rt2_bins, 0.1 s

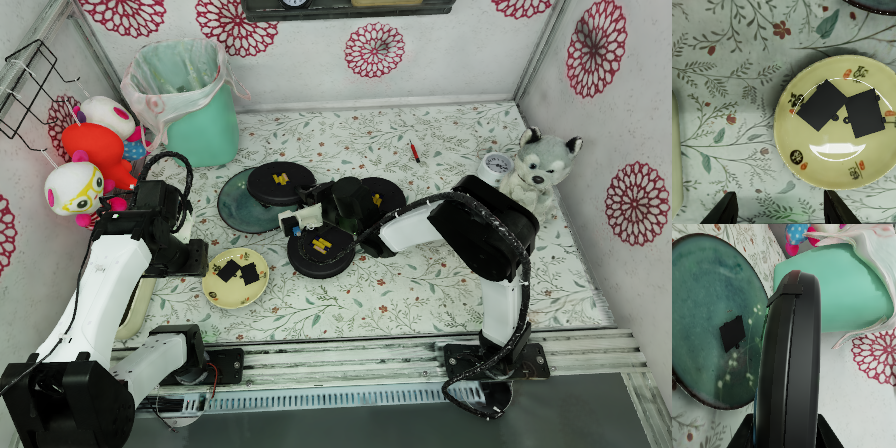R 345 89 120, 62 74 -28, 39 2 92, 31. L 173 307 115, 23 1 -97, 1 -100 0, 52. Camera -198 -1 832, 55 1 -84, -1 -100 -2

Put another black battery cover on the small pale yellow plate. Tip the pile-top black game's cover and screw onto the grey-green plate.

0 127 116 128 125 128 128 255 128 128 128 128 128 128 107
